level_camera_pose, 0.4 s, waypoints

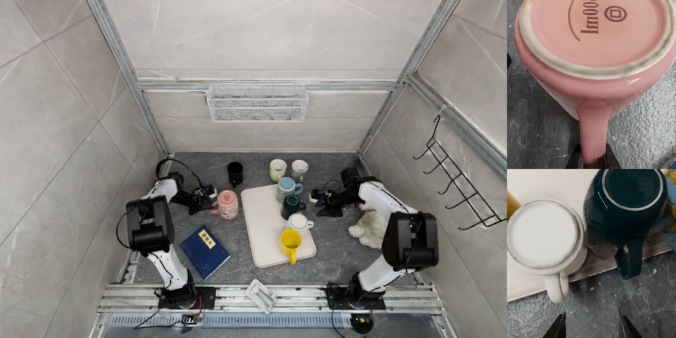R 280 780 424, -57 82 7, 11 -1 99, 42. L -188 805 454, 71 70 11, 17 -1 -99, 16. Camera 891, 0 77 64, 100 0 0
R570695356443582507511499599042 L453701364571570511517499401016

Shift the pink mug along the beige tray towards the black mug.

R572698349439579499500501600042 L453700364570570513517501401000
